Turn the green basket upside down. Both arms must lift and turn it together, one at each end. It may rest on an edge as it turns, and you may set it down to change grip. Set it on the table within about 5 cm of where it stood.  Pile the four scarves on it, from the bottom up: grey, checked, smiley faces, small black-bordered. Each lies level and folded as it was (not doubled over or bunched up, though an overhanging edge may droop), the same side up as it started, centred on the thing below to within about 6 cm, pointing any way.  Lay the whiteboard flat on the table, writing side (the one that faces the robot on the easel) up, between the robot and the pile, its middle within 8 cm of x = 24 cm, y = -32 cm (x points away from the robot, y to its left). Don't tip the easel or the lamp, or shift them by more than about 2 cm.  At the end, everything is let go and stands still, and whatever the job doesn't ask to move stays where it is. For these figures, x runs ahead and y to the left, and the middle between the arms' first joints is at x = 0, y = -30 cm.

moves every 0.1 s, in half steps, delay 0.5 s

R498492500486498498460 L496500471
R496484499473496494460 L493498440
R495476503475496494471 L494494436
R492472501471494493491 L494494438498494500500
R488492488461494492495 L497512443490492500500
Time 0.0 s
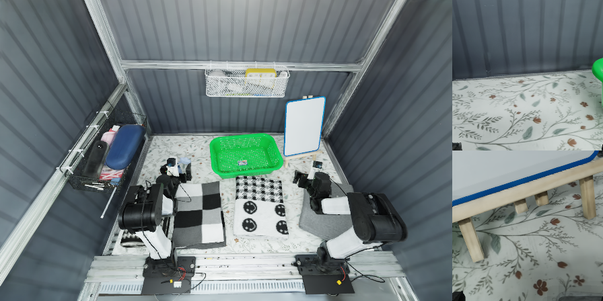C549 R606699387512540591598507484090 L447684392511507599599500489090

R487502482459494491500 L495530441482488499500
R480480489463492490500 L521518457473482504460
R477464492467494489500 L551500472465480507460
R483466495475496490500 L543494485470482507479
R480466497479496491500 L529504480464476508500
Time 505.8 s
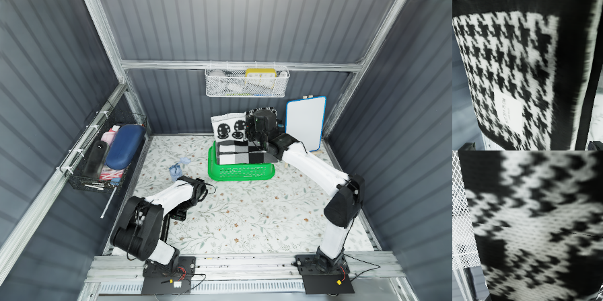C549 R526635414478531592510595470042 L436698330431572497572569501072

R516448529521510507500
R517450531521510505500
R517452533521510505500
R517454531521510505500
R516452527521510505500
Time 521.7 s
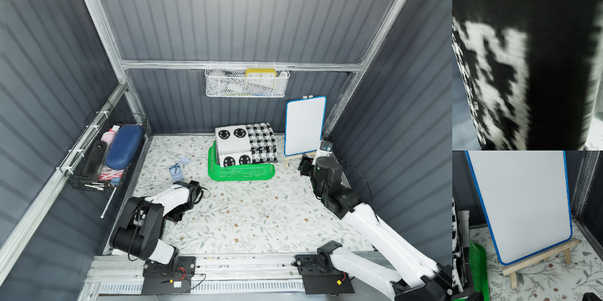C549 R591645371523527594597498477065 L430703331428570501570572498045

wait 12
L499496496498500502500
L499490496
L497476495495502505500
L496462497493506507500
L495440505494510511500
L494424509496516514500
L493404517497522516500
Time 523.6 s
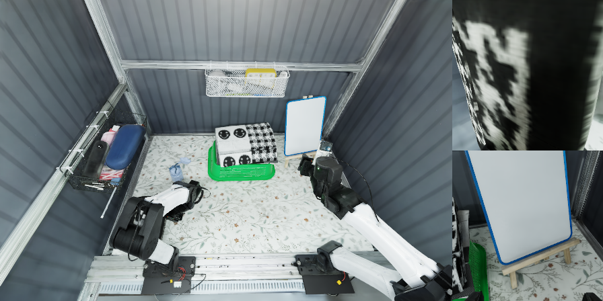C549 R591645371523527594597498477065 L430703332428570501570572498045

L491390521497528518500
L497388522497534518500
L501392520499538518500
L514410512499542516500
L521424507500542514500
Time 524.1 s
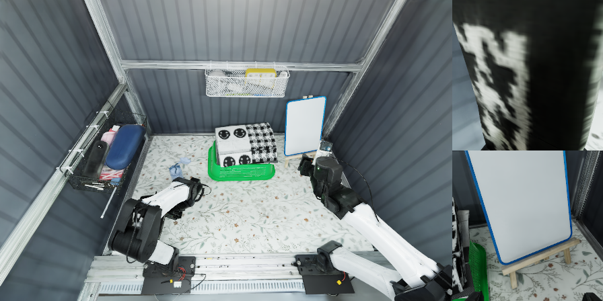C549 R591645371523527594597498477065 L431694333426567504567574493045

L535444499502544512500
L541458494503546509500
L554472490505548507500
L559482485505548507500
L567484486505548509500
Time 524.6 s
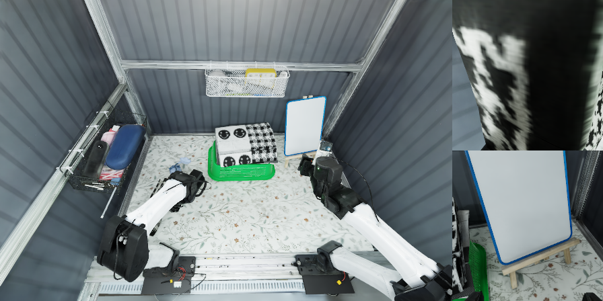C549 R591645371523527594597498477065 L433679338426563521561577481045

L568482491505548509500
L567466500509544507500
L567454509511542508500
L553452512511532506500
L563438522511534508500
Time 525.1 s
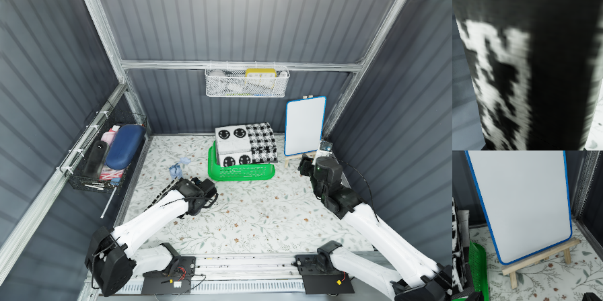C549 R591645371523527594597498477065 L446673337436562546550579463045

L576428530510540512500
L597412540512546512500
L606402545517546511500
L609400552517542509500
L611398556519538507500
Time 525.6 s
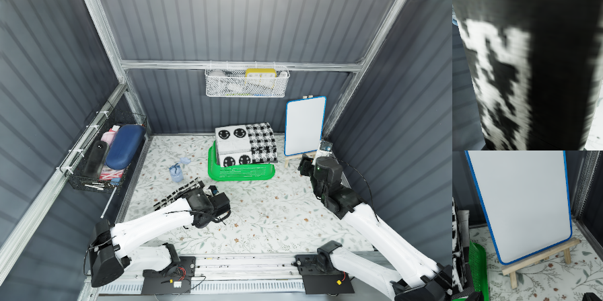C549 R591645371523527594597498477065 L462668336452559565534580451045

L611398564519532505500
L612396570520530503500
L611400580520526501500
L608404586520524499500
L592418585520518499500
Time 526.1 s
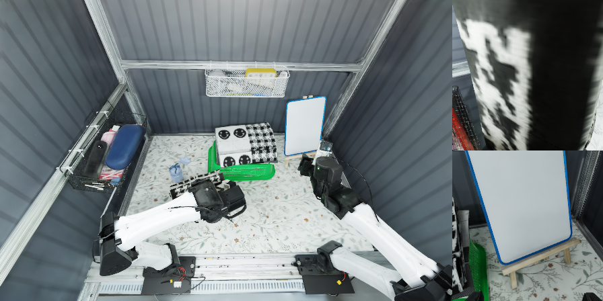C549 R591645371523527594597498477065 L480653343468555577517583448045

L580430582519514497500
L573440576517512495500
L556450557513510492500
L553454559514510488500
L556454566512510486500
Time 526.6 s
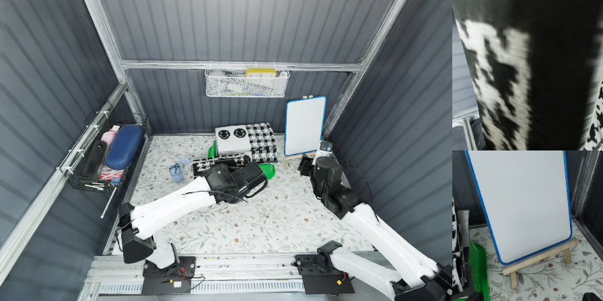C549 R591645371523527594597498477065 L502636357482547586504588452045

L564450579515510484500
L556458566513510484500
L554462565515512484500
L553462573515512484500
L561454589519512481500
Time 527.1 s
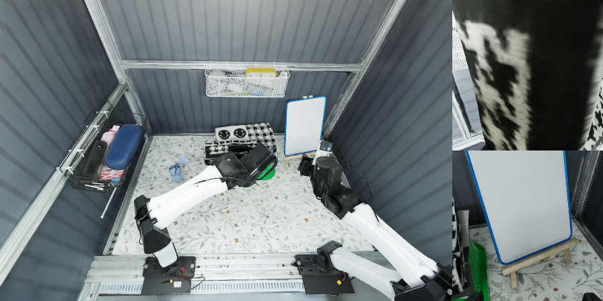C549 R591645371523527594597498477065 L510631367485543589498590456045

L553458571517510480500
L550464571517512482500
L547462576519512483500
L548458595521512481500
L541462575519510481500
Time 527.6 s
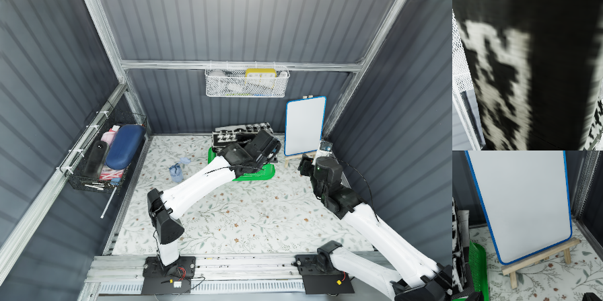C549 R591645371523527594597498477065 L518628380488540591496591460045

L539466575519512483500
L538468577521514483500
L540466593525514482500
L530466576521512481500
L530468576523512483500
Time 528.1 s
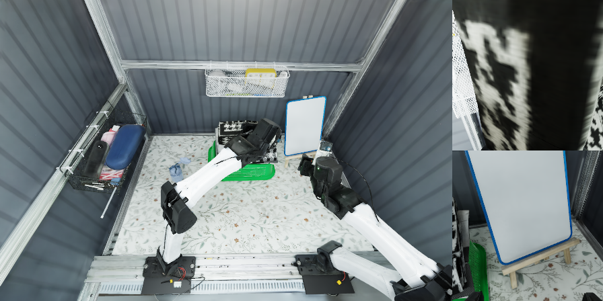C549 R591645371523527594597498477065 L523628394491536593495593464045

L532464576523514481500
L532460580525514480500
L526464577525512482500
L524466567523512483500
L524462554523512483500
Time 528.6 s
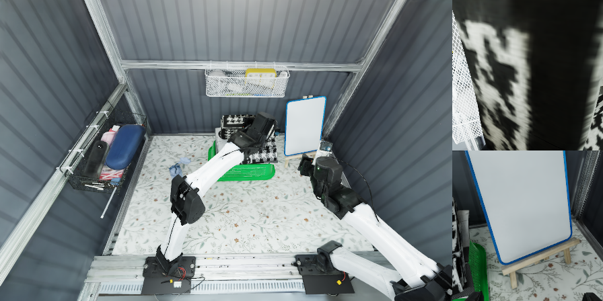C549 R591645371523527594597498477065 L526632408494533594492594467045

L523456546523512483500
L521454534521510483500
L520456529521510483500
L516460529519508483500
L513462530519508483500
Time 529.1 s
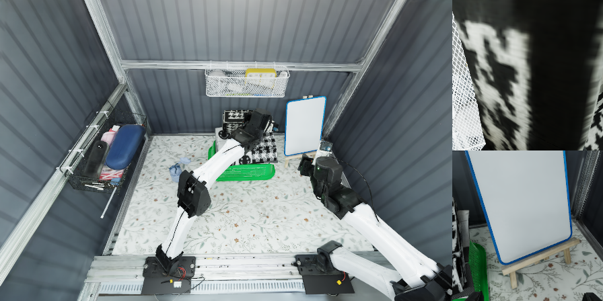C549 R591645371523527594597498477065 L528634420496529596492595471045

L513466532519506485500
L513468532519506485500
L514466529519508485500
L513462522517508484500
L513460518517508484500
